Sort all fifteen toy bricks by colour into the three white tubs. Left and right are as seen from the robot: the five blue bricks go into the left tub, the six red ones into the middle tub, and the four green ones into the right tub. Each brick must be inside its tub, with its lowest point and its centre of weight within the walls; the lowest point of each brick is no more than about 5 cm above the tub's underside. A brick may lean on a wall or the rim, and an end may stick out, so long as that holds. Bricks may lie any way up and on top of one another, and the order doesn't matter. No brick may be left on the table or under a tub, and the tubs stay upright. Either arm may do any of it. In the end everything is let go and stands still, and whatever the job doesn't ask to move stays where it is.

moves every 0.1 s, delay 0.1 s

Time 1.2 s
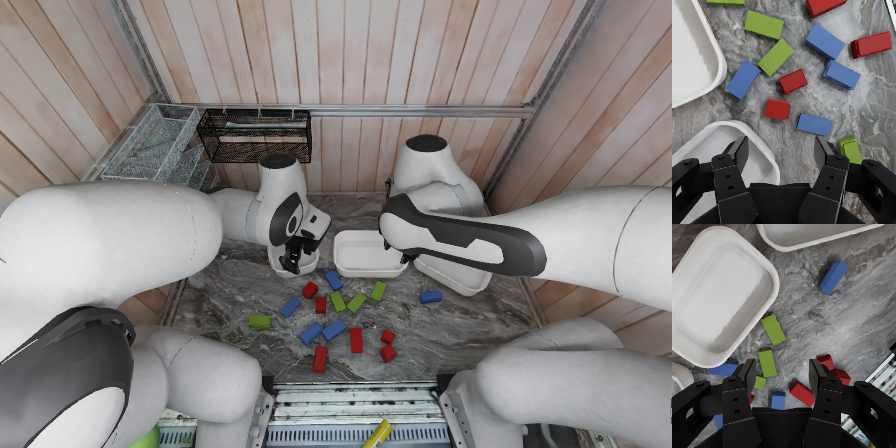C551 R538666354501600499569499428047e593554262 L479679356506600495455498411059e439552268

R489563500500479500500 L506563501500511497500
R493563501500481500500 L504549502500507498500
R495562501500483500500 L502537502500504499500
R498548502501488501500 L502519502
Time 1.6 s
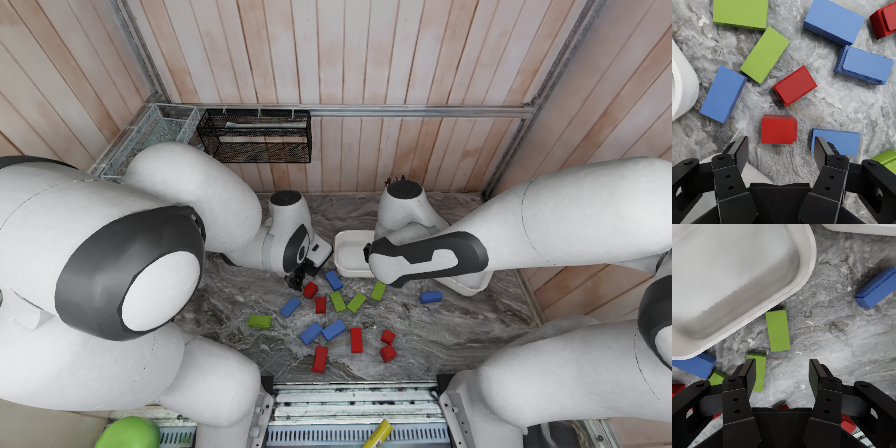C551 R535692353501600499587499451047e585552281 L480700356508600494445500417059e445551288

R499536502501493501500 L502511501500501499500
R500519502501496500500 L501504502
R500512500 L501501501
R499505501
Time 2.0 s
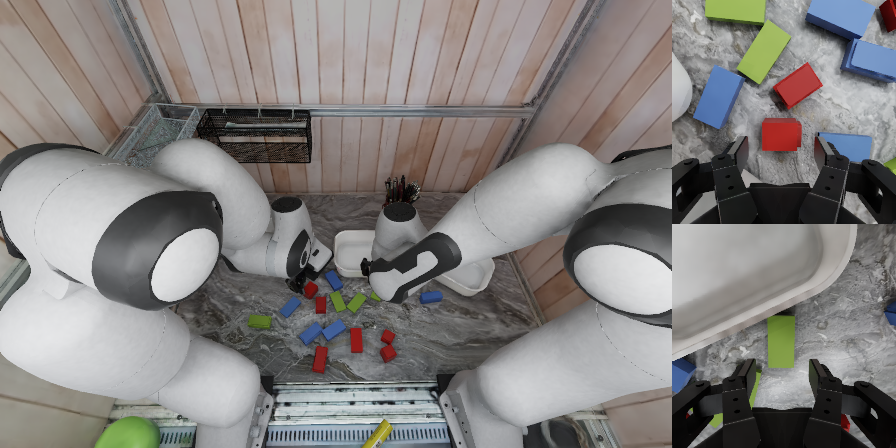C551 R535702354500600500590500457047e580553294 L481703356509599494444500417059e447552293

R499501501
hold
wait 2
R500511500 L500510500
R500522501 L500519500
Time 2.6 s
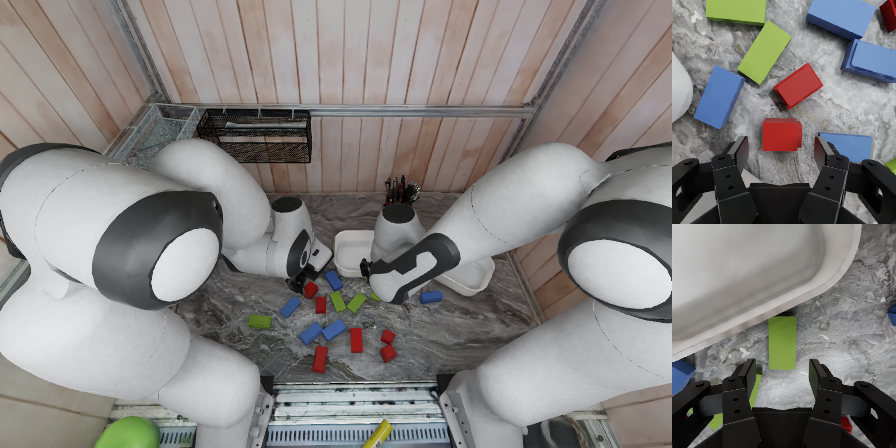C551 R535703354500600500590500457047e578554298 L481704356509599494444500417059e448553296

R499529501 L500524500
R499527502 L501522501
R500516502 L501513501
R500510501 L501508500
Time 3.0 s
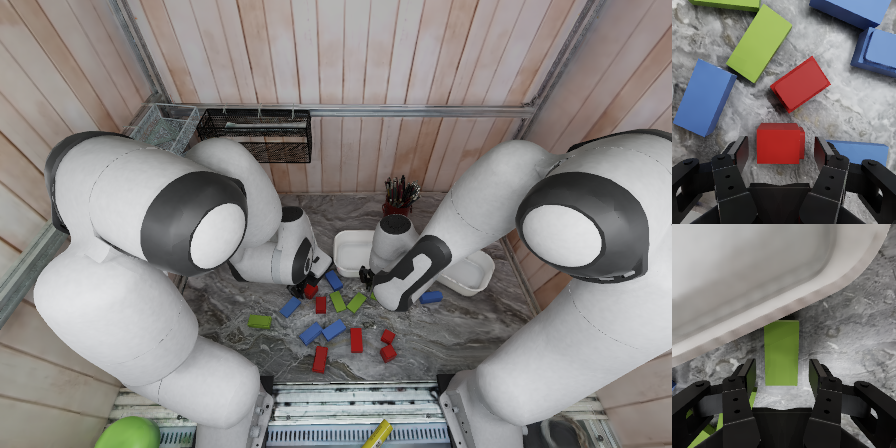C551 R535714354500600500590500457047e575557307 L481713356508599494444500417059e451555303

R500505501500500500460 L501503500500501500460
R499504501500500500460 L501502500500501500460
R499502501500500500460 L500502501500500500460
R500501501500500500465 L500501501501500500460
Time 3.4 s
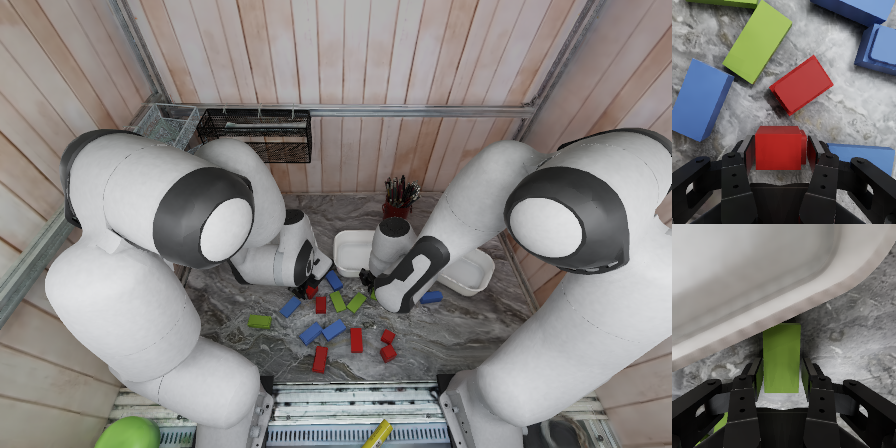C551 R535715354500600500590500457029e574558309 L481714356508599494444500417040e452556306

R500501500500500500471 L500500500500500500460
R500501500500500500471 L499500499500500500460
R500501500500500500471 L499501499500500500460
hold
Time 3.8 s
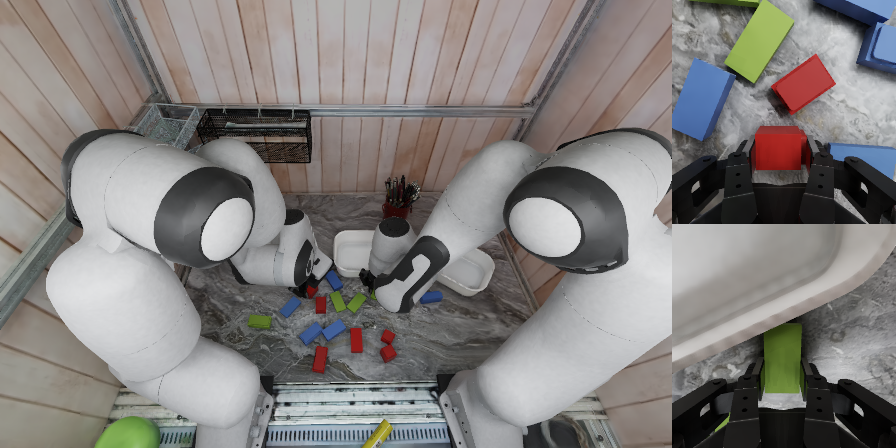C551 R535715354500600500590500457029e574558309 L481714356509599494444500417040e452556305

R500491499 L500492499
R500481499 L500484499
R506458498 L507462504500507500490
R511444497 L513448508500514500490
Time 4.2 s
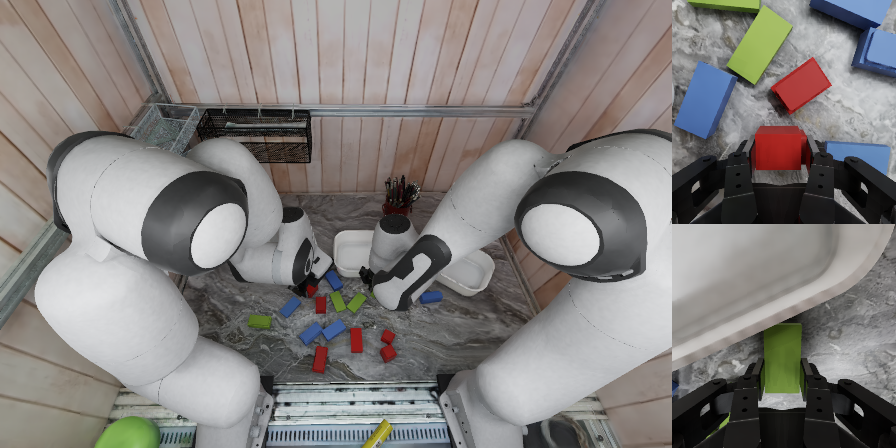C551 R535708354500600500590500457029e577555301 L482708356508599494440501420040e450554300

R530451515500503500490 L531451517500526501490
R544468533499505500490 L543464523500535501490
R558492545499505500490 L555486529500538501490
R558499543499505500490 L555495532499540500490
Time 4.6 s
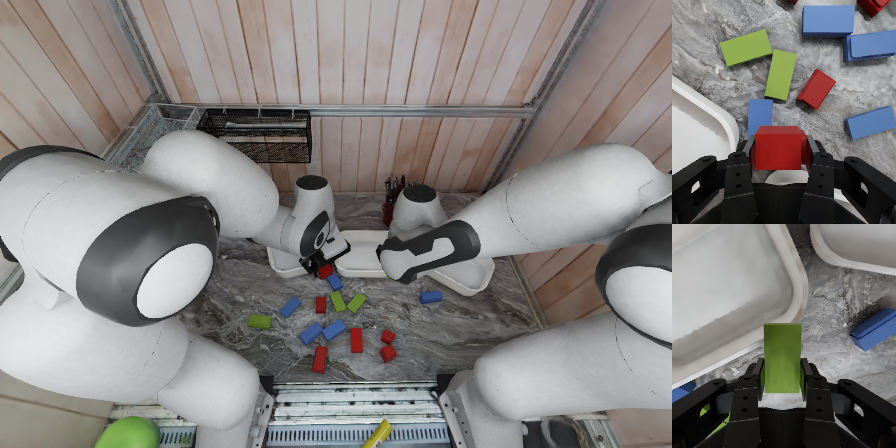C551 R552693366500600500587500451029e585552287 L499692364504600492410501457040e449553295

R554501538500505500490 L552502531499535500490
R555500539500505500490 L551504530499529500490
R556503540500505500490 L533512520500518501490
R555506538499505500490 L516520511499507501490
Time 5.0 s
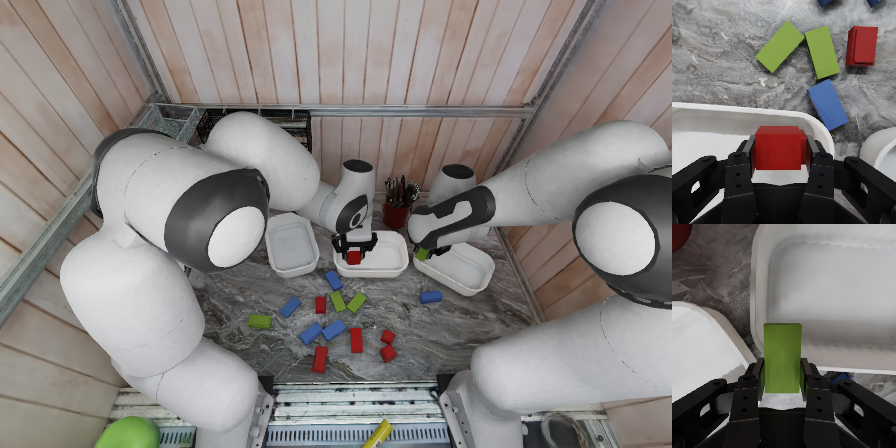C551 R576694381500600500583500444029e588553297 L519695375501599490400501498040e457559309

R541514530500503500490 L501518504
R529519523500501500490 L501510504
R510518510 L501501502
R503512504
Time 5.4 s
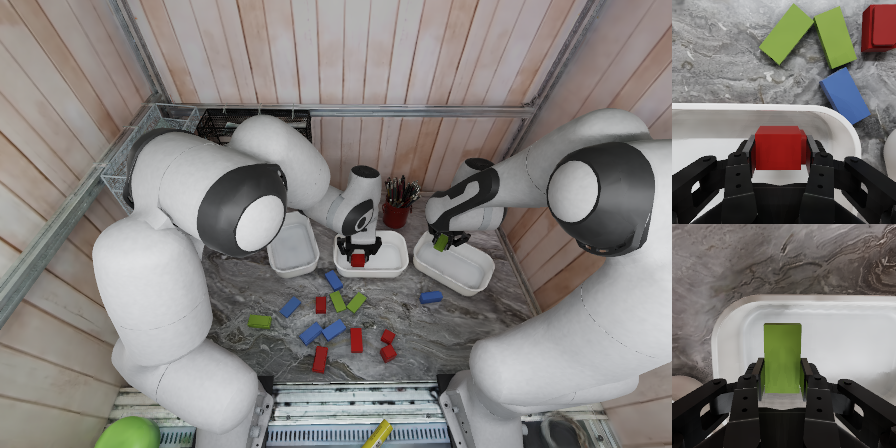C551 R589701391500600500581500441029e590556308 L519700375500599489400500500040e460562314

R499502501 L501499501
L501499501
L500499501
hold
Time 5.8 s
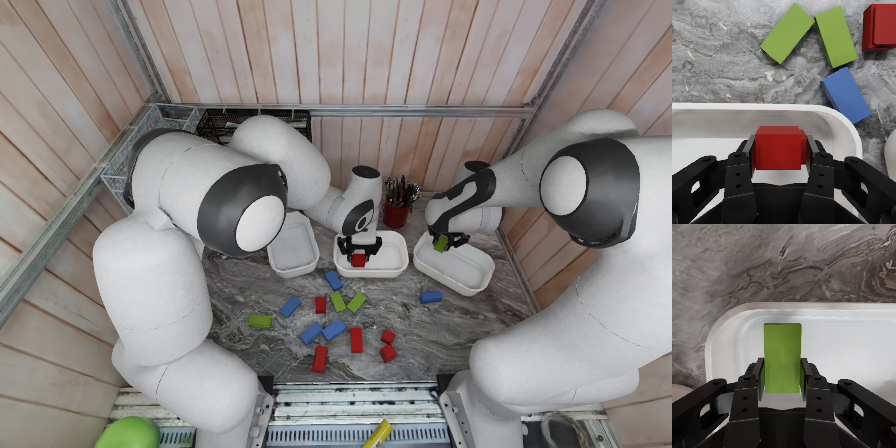C551 R590701391500600500581500441029e590557310 L519700375500599489400500500040e460562314

hold
hold
hold
hold
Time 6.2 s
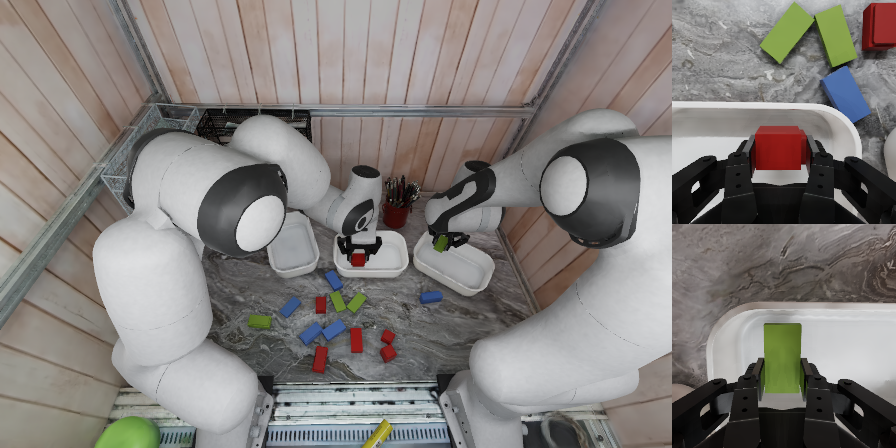C551 R589701391500600500581500441029e590557312 L519700376500599489400500500040e461563315

hold
R500511499 L500510500
R500522499 L500521500
R500529501 L500529500
R500528502 L500528501
R500517503 L501517502
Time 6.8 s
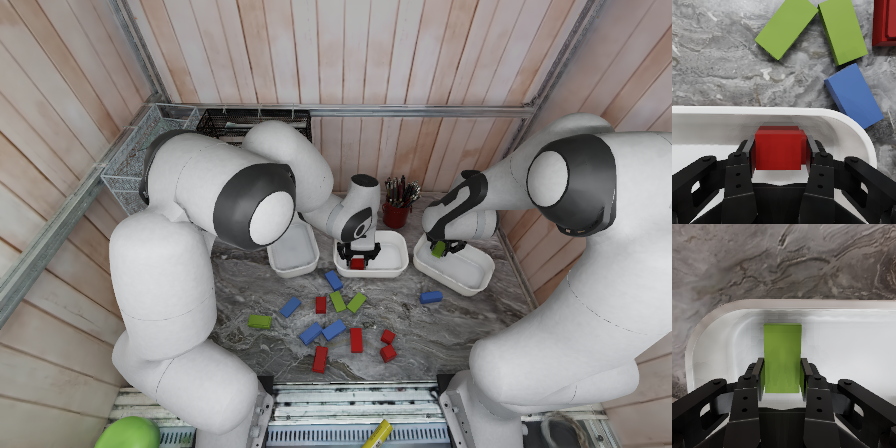C551 R589711391500600500581500441029e590560317 L519710375500599489400500500040e463565319

R500510502 L501510502
R500505501500501500514 L501505501500500500514
R500503501500501500510 L501504500500500500511
R500503501500500500510 L501503500501500500511
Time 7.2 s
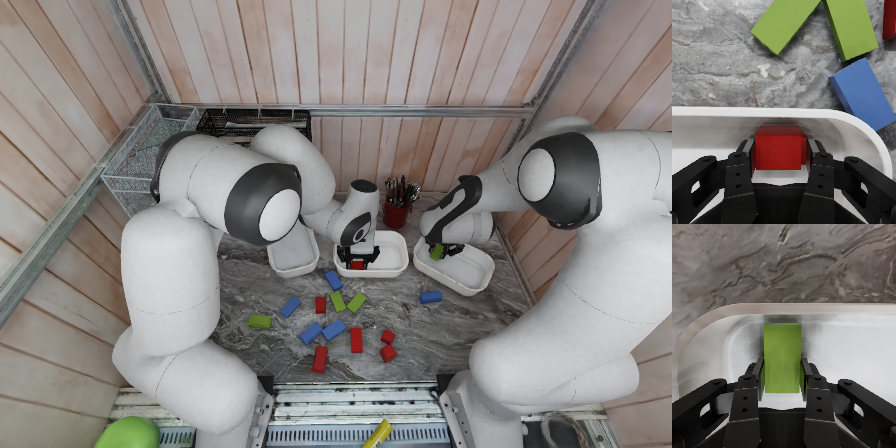C551 R589714391500600500581500441035e590562321 L519712376500599489400500500045e464567321

R500502501 L501502501501500500505
hold
hold
hold
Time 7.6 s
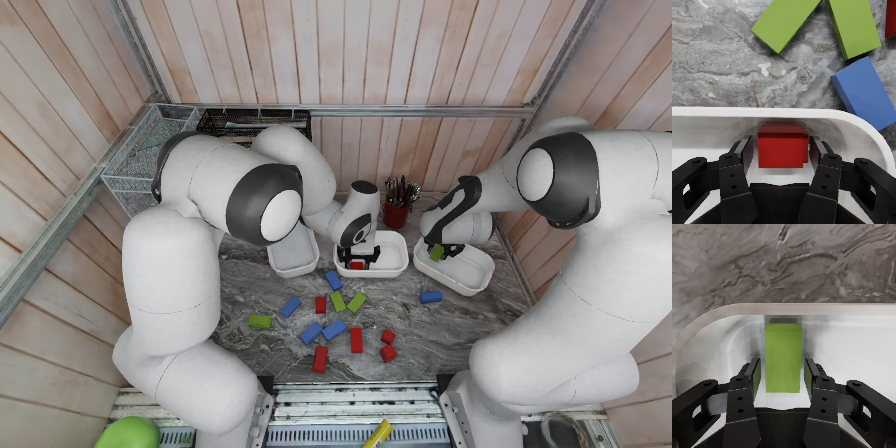C551 R589714391500600500581500441039e590561320 L519713376500599490400500500050e464566320

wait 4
R500493500 L500491500
R500485500 L500483500
R500466499 L495466495502498499500
R500453497 L490456490505496499500
R501444492500500499505 L478462478510492497500
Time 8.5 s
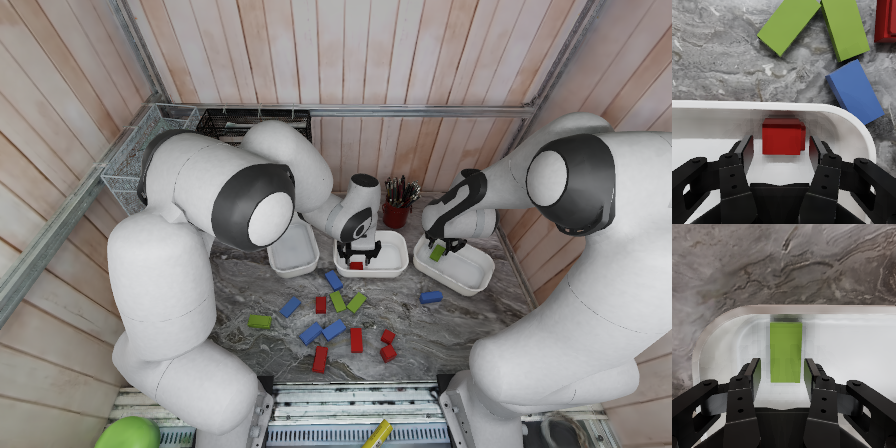C551 R589702392499600500581501441039e590558311 L518701375501600494400501497050e460562312

R501444488499501499505 L471475470514490496500
R502459484 L469496467515490496506
R501472483 L472505471514491497506
R501490485 L481512482510493497500
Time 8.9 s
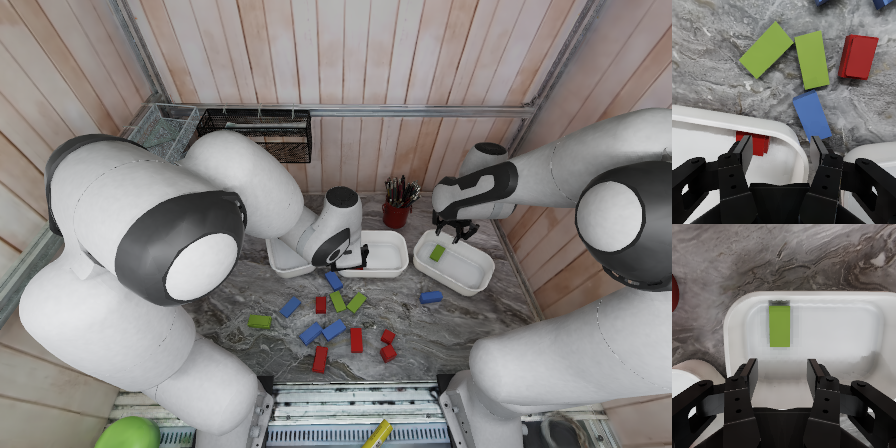C551 R589684387500600500580500441044e591552293 L506696364506599514402508484056e452554297

R501496488 L485516487507495497500
R501498494 L491514495504497499500
R501499497 L497511499502498499500
L500504502
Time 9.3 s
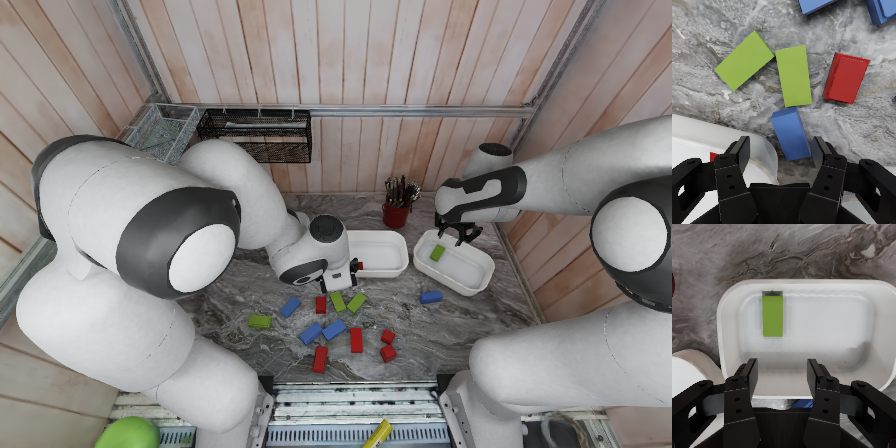C551 R589683384500600500580500441044e591551289 L502701360508598521403512480056e451554298

hold
hold
hold
hold
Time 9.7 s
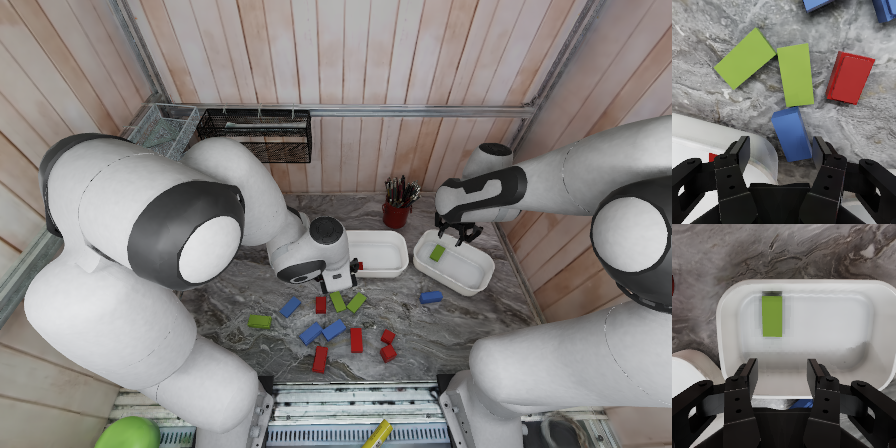C551 R589683384500600499580500441044e591551289 L502702360508597521403513479056e451554301

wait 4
L500510500
L500521499501501501500
L502529500
L503527502
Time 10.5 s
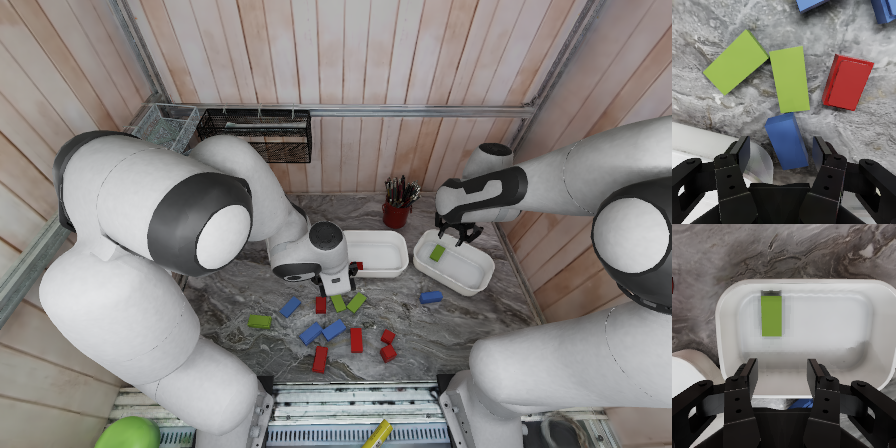C551 R589683384500600499580499440044e591551289 L502709359507597521403511480056e454557305

L503517503
L501510501
L501505501500500499460
L501504500500500499460
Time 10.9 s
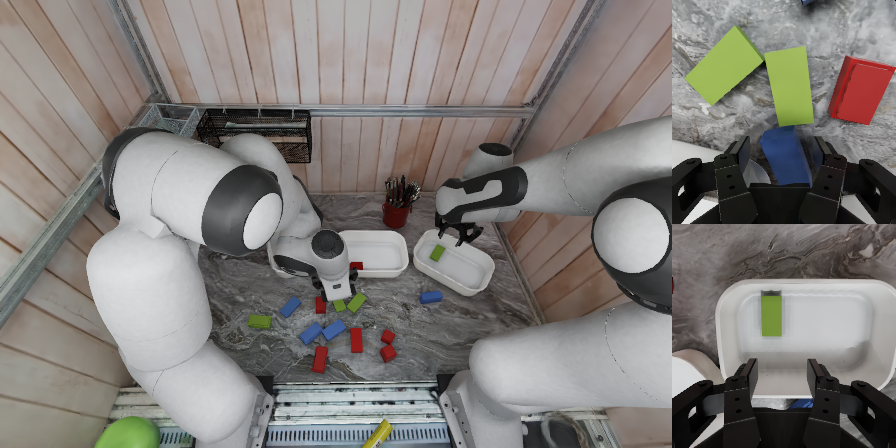C551 R589683384500600499580499440044e591551289 L502713360507597522403512480053e458560312

L501503500499500500460
L501502500500500500460
L500502500500500500464
L500502499500500500469
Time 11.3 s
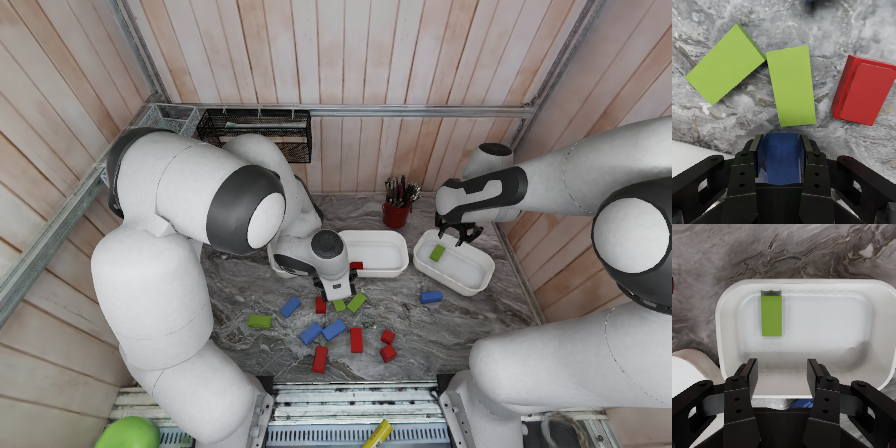C551 R589683384500600499580499440044e591551289 L502714360508597522403512480031e459561313

L501502500499500500469
L501502499499500500469
L499502499
L499502499
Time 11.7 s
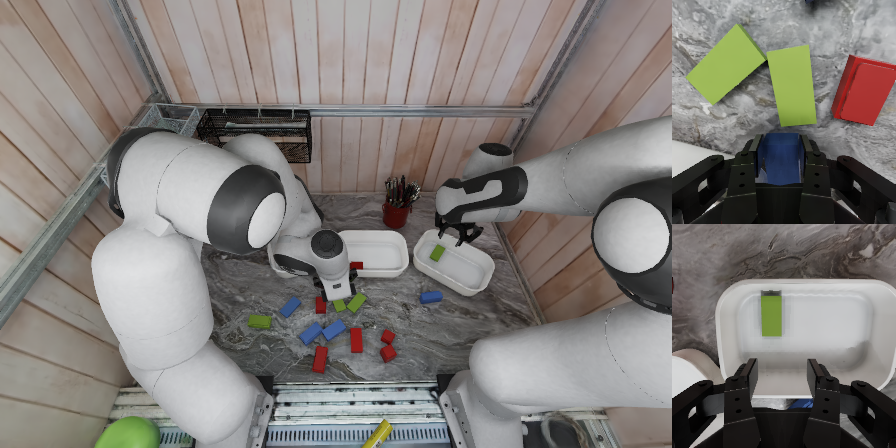C551 R589683384500600499580499440044e591551288 L503714360508597522403512480031e459561313

L499502499
L499502499
L499502499
L499502499
L499502499
R493500495500499500505 L499495499
R486500490500499500505 L499489499
R470500477498499500500 L499482499
R460500468496499500500 L498479501500498500490
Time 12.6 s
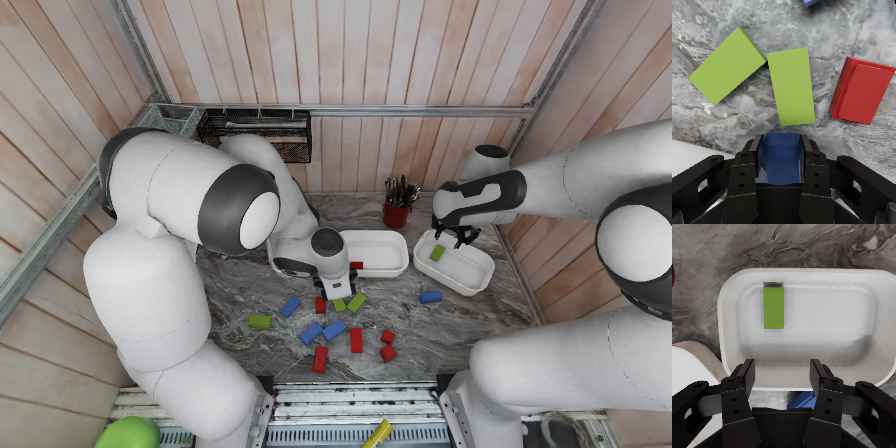C551 R584683379501600498581499442049e591551285 L502710360508597521403512480031e456559309

R452499459494498501500 L497476502499495500490
R453499456494498501500 L496473502498493500490
R456499453493498501500 L494469503498492500490
R458500451493498501500 L493470502497491499490
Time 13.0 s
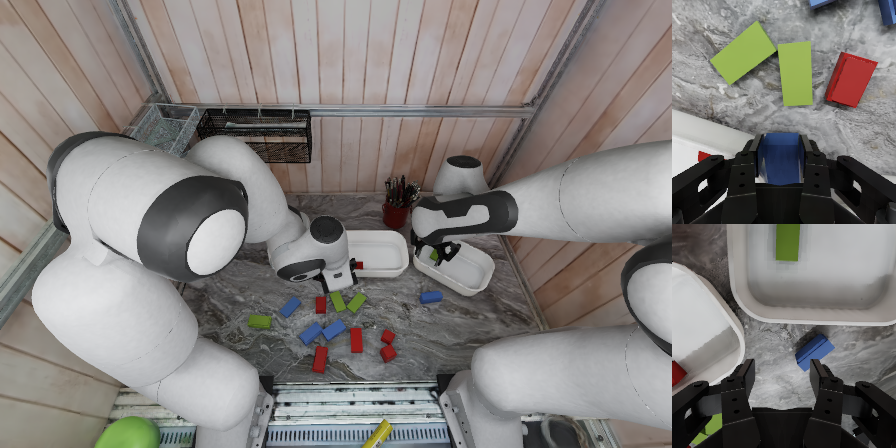C551 R564683361501599489583493445049e590551275 L501700361506598519405512470031e450554299

R460500449492498501500 L488475506495484499490
R462500447492498501500 L482479510494477499490
R465502446493498501500 L476483515493472501490
R468505445493498501500 L474485517492468501490
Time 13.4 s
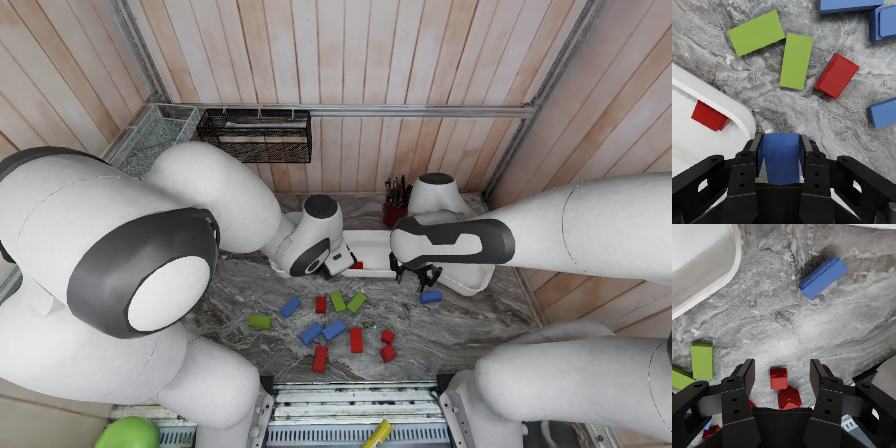C551 R549683339500597478585488449049e591552268 L494692365502599512420509440031e447552289

R475521449494498501500 L470491518492464502490
R478534456494498501500 L470494520492462503490
R487539475496499501500 L469499520493462505490
R492534489497500501500 L469501522493462506490
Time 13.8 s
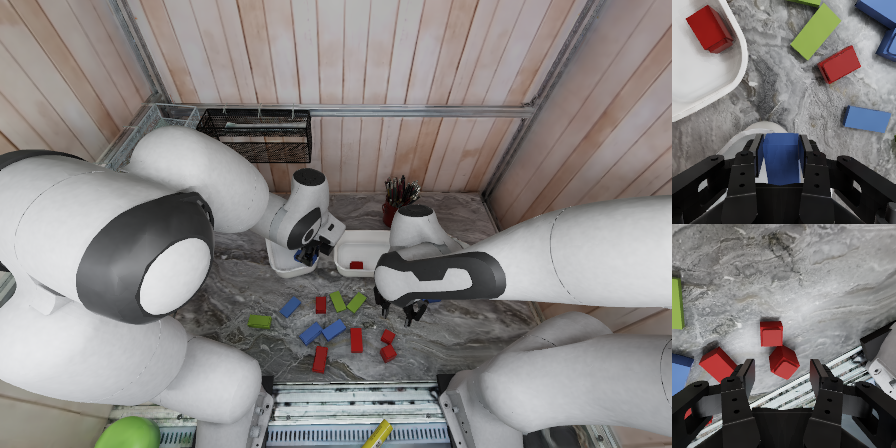C551 R540695320501595469587484453049e591552270 L480690372494600498465496406031e446552293

R496520500 L469505521495463508490
R498513500 L468508521495464508490
R497504501 L474514518497471508490
R498502500 L479518515497477507490
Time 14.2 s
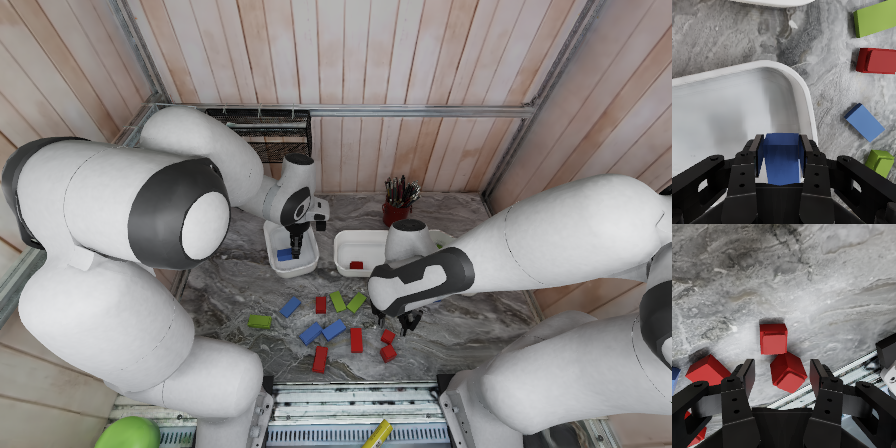C551 R540701320500595469587484453049e585551279 L467694380487598486518488402031e446555303

R498500500 L490515508499487504490
L497509505500494502490
L501501502
hold
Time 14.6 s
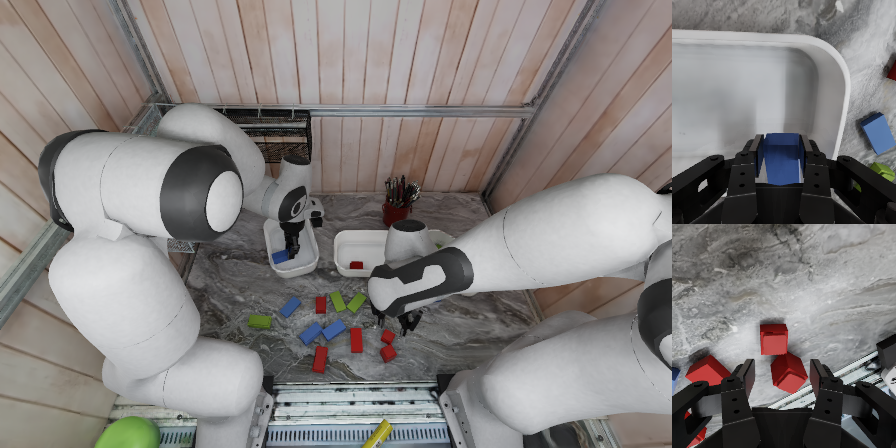C551 R540701320500595469587484453049e585551279 L464700382485597483531488406031e446557311

hold
L500498502
L500498502
hold
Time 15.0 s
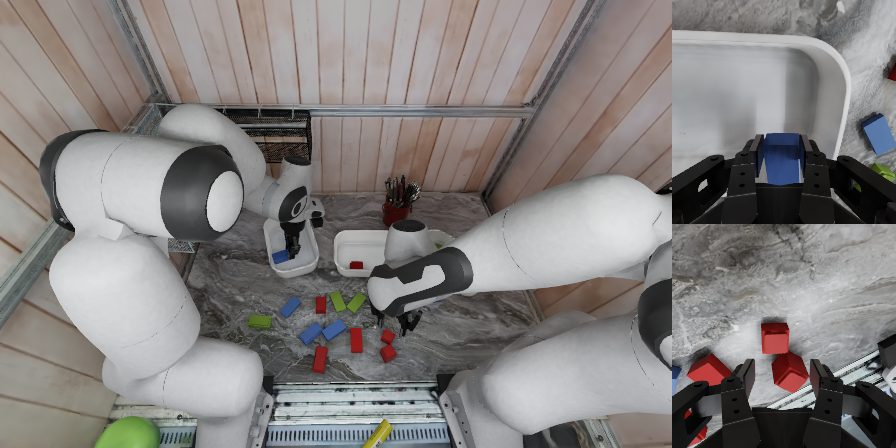C551 R540701320500595469587484453049e585551279 L464699382485597483531488406031e446557311

hold
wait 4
R500511500500499500500
R500522501
R499529501
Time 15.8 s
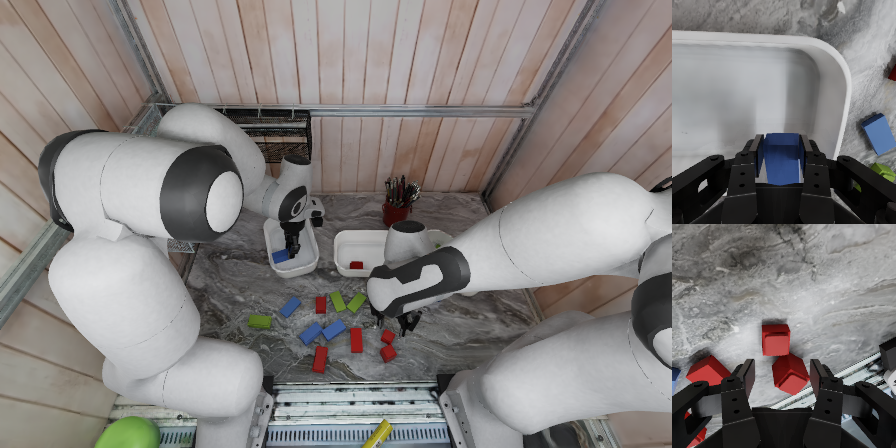C551 R540705320500595469587484454049e582552283 L464699382485597483531488406031e446557310

R499526501
R498516500
R499510499
R499504500500499501460
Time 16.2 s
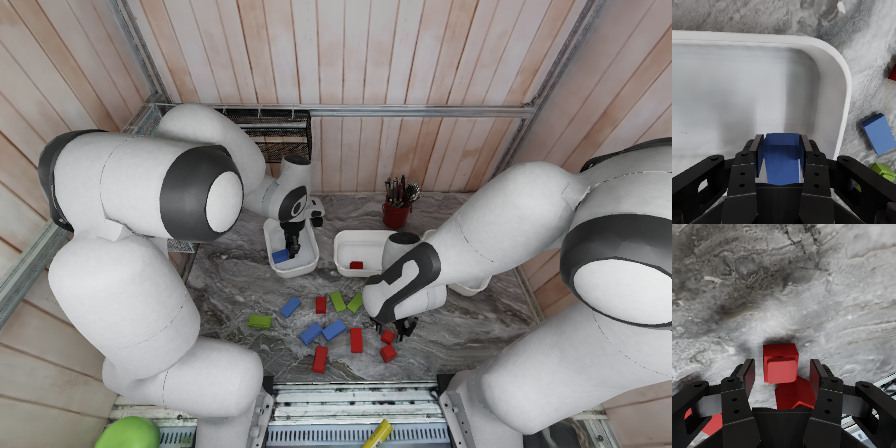C551 R540713320500595468587484453049e576553294 L464699382485597483531488406031e446557310

R500503500500499501460
R500501500500500500460
R500501500500500500463
R500500500500500500470
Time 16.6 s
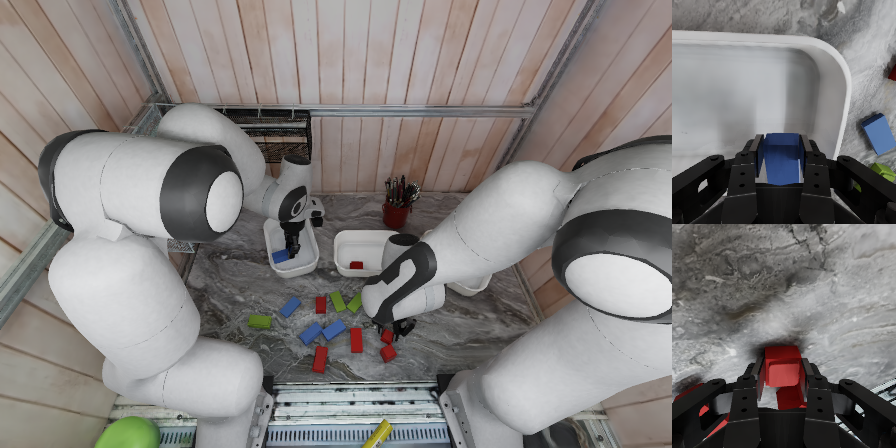C551 R539713320500595468588485454030e575554295 L464699382485597483531488406031e446557310

R500500500500500500470
R500492500500500500470 L500494500
R500484500 L500487500
R500465508500498500490 L501477500499500502490
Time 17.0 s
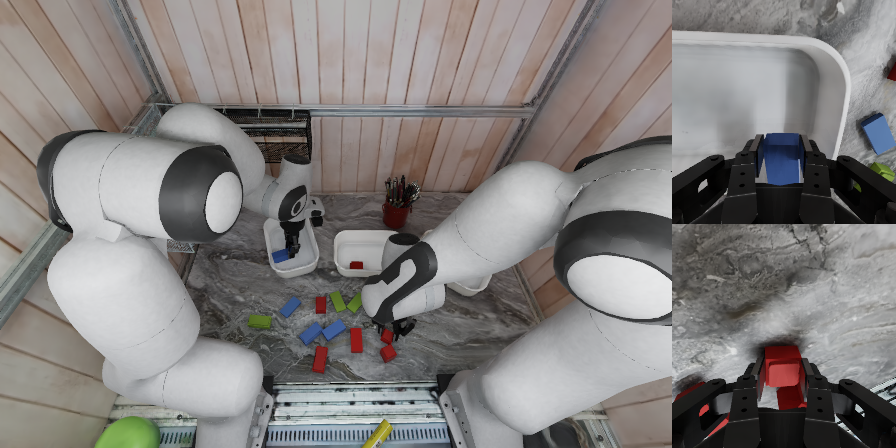C551 R539711321499595468588485454030e578553291 L464697382485597483531489406031e446557309

R502452515501495501490 L502472500498500505490
R500453535501491502490 L505488501498500507490
R498463548501487503490 L505506503498500507490
R497482560500485504490 L503525502497500508490
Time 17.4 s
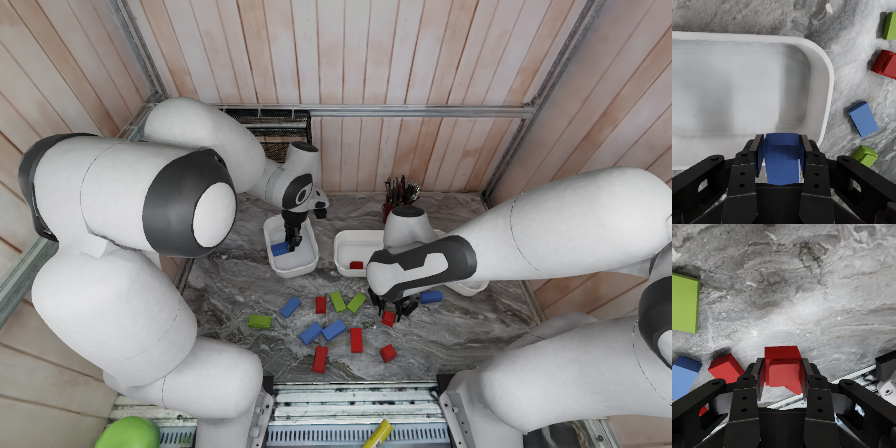C551 R538693333500596471593490466030e585551282 L465691382477595481532488406031e447556308

R497490563500484504490 L500528504497500509490
R496497562500484504490 L500519503499500506490
R495499562501484504490 L501511502500500503490
R496504560501487503490 L498503502
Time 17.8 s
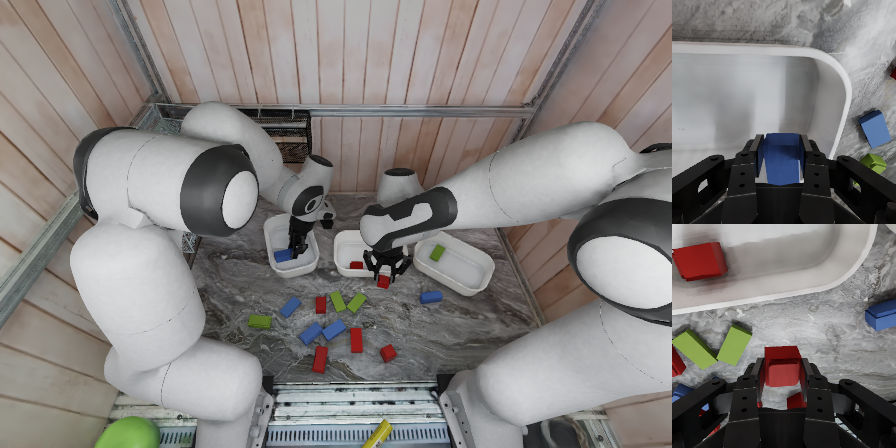C551 R536691360499596472599498489030e581554297 L466700382470593478533488406031e450560315

R497507557501489502490 L499502502
R497514535500493501490 L500502501
R499520517
R502517502
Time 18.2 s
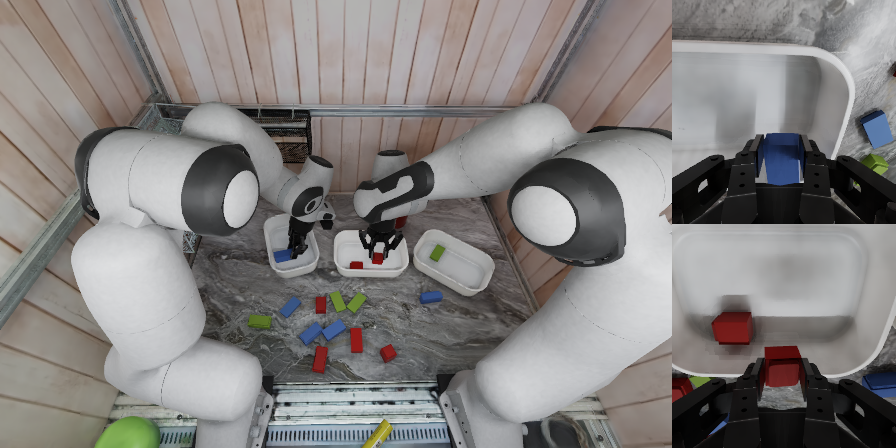C551 R535697375499596472600500499030e577558312 L466700382469593478533489406031e450560316

R501510502
R501502501
hold
hold
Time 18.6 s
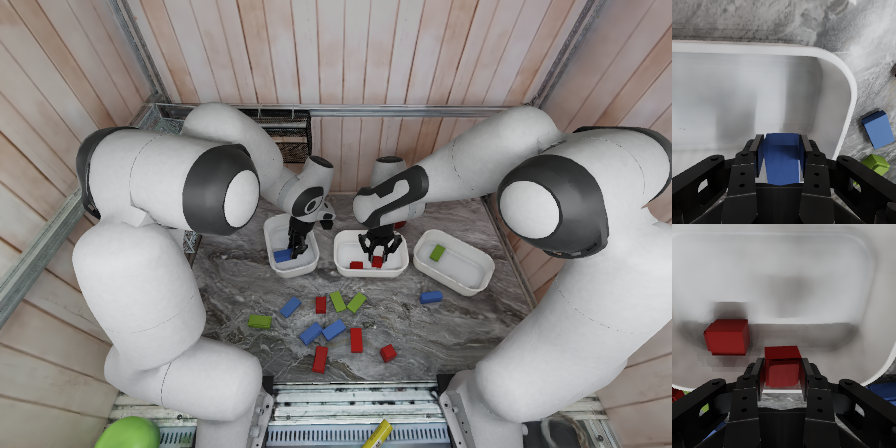C551 R535700376500596472600500499030e575560315 L465700383469593478533489406031e450561317

hold
R501510500 L500510501
R501521500 L500521501
R501529500 L500529500
R500527500 L500527500
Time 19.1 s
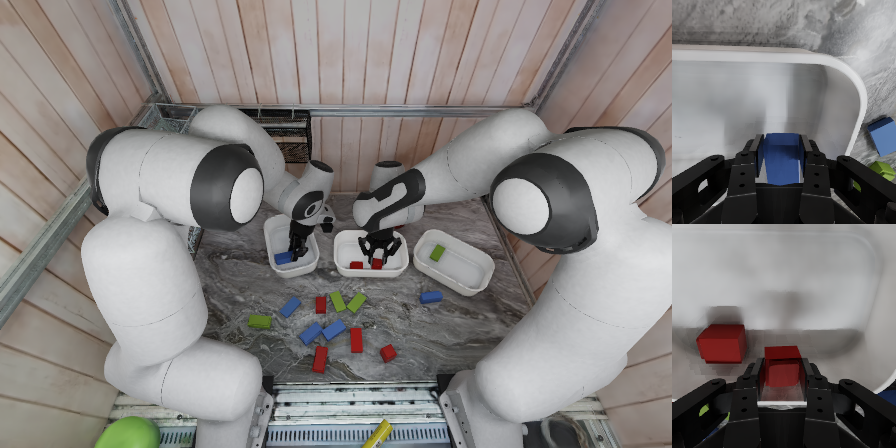C551 R535707376500596472600500499030e574562318 L465708382469593478533489406031e451563320

R500516501 L500516501
R500509501 L500509501
R500504501500499500514 L500504501500500500514
R500502500500499500509 L500502500500500500508
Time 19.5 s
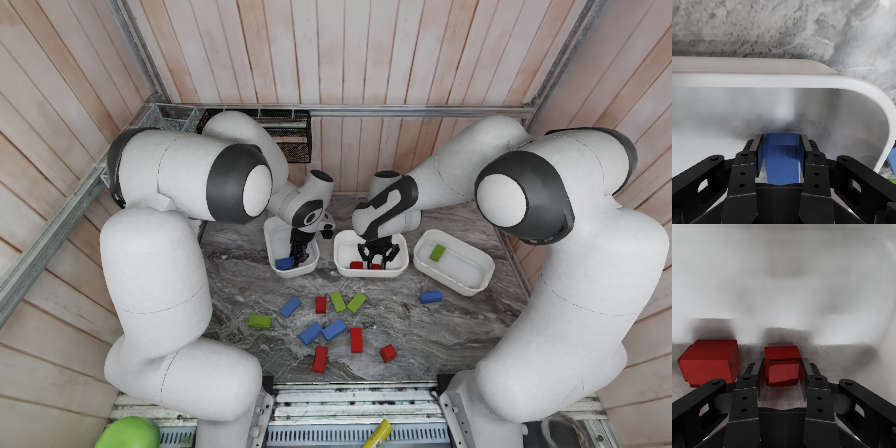C551 R535712376500596473600500499030e573565322 L465713383469593478533489406031e452566324

R500502500500500500509 L500502500500500500508
hold
hold
hold
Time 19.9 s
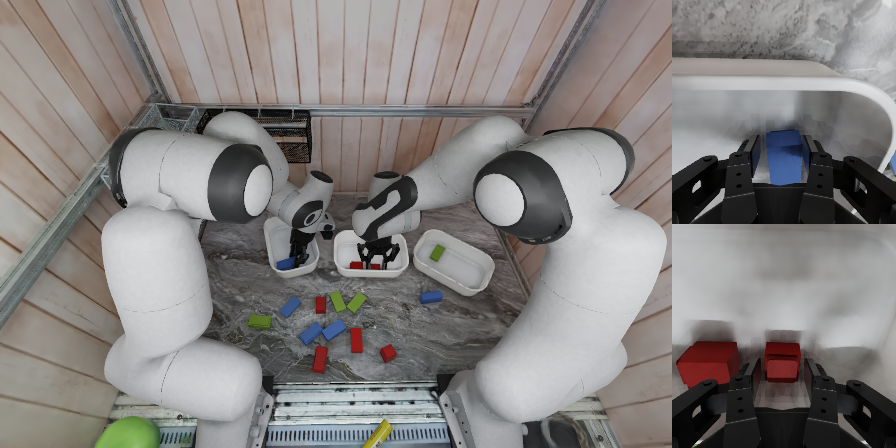C551 R535712376500596473600500499039e573564321 L465713383469593478533489406039e452565323

hold
R500490500 L500490500
R500481500 L500480500
R500462496 L500459489502495499500
R499451493 L501447477503491499500
R492461471501500500508 L501457451507483497509
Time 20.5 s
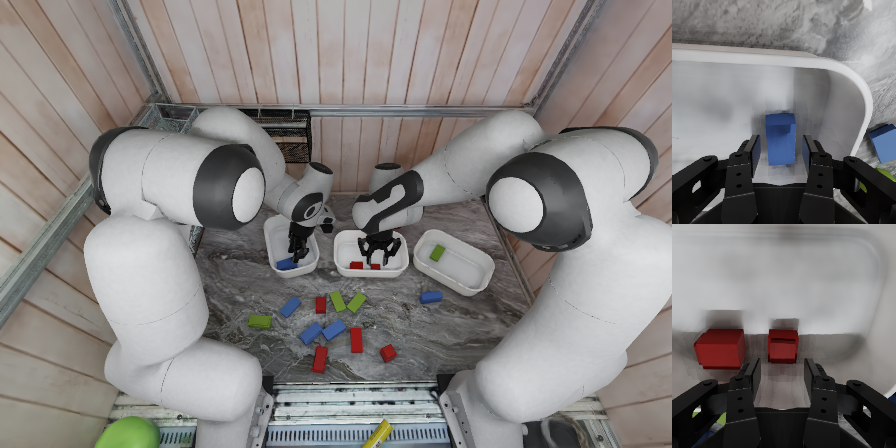C551 R535699375500596473600500500039e575560313 L466699380471593479539492408039e449560312

R486477451503500500508 L501474436509476497509
R481497434505499500506 L501498425510474495506
R480499434506499501500 L502505428509474495500
R481499436506500501500 L502517447507480496500
